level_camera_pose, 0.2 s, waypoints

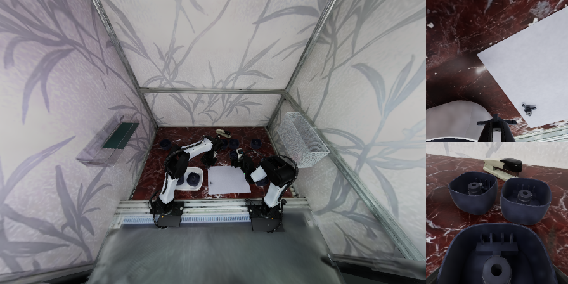R 198 803 507, -28 35 89, 95 0 30, 84. L -20 786 404, -8 98 -17, 90 -1 -43, 10. Camera 867, 2 78 63, 100 -2 0
R549701377472535589595500530084 L495696351492598483590499457010

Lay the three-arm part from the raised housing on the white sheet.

R565698384486532594599500515078 L503698341488599492555500416003
